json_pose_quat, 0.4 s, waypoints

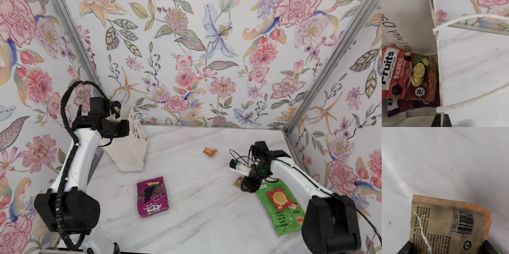R 323 -213 86, 5 22 -97, 87 -49 -6, 59. L 459 336 267, 62 -11 -78, 4 -98 17, 3. Camera -44 23 834, 69 3 -72, 5 -100 0
{"right": {"position": [0.323, -0.213, 0.086], "rotation": [0.083, -0.860, -0.497, -0.078], "gripper": 0.059}, "left": {"position": [0.459, 0.336, 0.267], "rotation": [0.076, 0.941, 0.046, 0.326], "gripper": 0.003}}

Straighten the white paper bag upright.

{"right": {"position": [0.367, -0.245, 0.087], "rotation": [0.078, -0.899, -0.426, -0.056], "gripper": 0.057}, "left": {"position": [0.459, 0.327, 0.261], "rotation": [0.028, 0.942, 0.045, 0.331], "gripper": 0.002}}
